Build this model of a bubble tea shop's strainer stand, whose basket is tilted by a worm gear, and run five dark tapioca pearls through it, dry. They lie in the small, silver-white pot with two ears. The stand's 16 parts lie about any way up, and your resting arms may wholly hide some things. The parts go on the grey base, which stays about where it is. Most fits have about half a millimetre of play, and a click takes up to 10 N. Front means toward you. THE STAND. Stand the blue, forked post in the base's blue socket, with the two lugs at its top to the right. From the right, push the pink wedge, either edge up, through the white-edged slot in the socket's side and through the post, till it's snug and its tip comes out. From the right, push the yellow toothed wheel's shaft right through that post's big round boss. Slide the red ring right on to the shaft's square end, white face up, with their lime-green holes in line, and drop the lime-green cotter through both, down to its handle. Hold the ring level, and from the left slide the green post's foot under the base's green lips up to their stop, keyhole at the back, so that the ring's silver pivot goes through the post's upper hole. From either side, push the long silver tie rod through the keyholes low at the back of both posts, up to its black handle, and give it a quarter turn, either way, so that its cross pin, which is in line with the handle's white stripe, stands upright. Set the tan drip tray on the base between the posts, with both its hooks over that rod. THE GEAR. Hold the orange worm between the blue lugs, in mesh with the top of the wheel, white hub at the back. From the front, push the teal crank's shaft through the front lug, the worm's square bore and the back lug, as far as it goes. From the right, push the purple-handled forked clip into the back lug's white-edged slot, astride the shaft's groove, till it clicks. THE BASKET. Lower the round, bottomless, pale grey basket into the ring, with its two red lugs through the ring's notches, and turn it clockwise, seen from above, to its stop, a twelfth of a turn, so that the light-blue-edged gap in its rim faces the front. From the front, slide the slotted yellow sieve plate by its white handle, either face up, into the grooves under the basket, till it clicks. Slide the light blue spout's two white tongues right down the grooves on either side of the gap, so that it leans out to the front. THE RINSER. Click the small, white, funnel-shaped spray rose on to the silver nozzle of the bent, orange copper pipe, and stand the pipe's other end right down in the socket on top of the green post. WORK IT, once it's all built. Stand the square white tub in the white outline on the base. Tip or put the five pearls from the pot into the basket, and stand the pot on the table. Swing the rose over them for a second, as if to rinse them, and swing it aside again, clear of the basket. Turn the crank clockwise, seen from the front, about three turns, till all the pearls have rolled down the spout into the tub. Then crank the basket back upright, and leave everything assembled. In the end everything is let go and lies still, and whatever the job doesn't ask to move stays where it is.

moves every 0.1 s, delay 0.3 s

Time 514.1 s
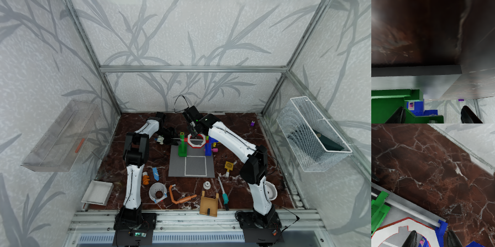C550 R520671386502578563585466540032 L489713389565576501502497600056

L501491502
R502501493497500502500 L492480500501500498500
R504502486493501504500 L483468498500501498500
R504502485493501504500 L485469498
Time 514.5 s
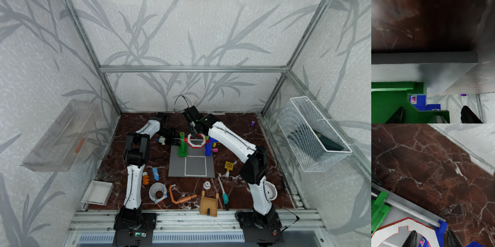C550 R520671386502578563585466540032 L492712387569572498503499600056

R507499479492502505500 L481467501504502500500
R510495475492503507500 L480471500506503503500
R514493469490504508500 L485467494509506505500
R515491465489504510500 L489460490512508506500
